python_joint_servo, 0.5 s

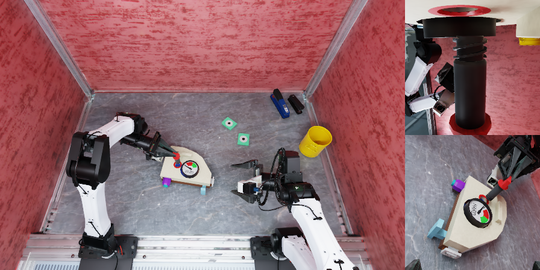R joints 4 52 31 -28 -64 -82, 194 -141 187, 23 91 -35, 83 0 55, 80. L joints -10 123 86 -79 77 -62, 309 80 148, -28 -94 -20, 96 -29 2, 9. Camera -83 -38 924, 52 1 -85, 1 -100 -1
right.servo_j([0.072, 0.914, 0.540, -0.481, -1.113, -1.431])
right.gripper.move(0.080)
left.servo_j([-0.176, 2.147, 1.505, -1.387, 1.348, -1.075])
left.gripper.move(0.009)

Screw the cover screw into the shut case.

left.servo_j([-0.172, 2.140, 1.485, -1.385, 1.347, -1.099])
left.gripper.move(0.000)
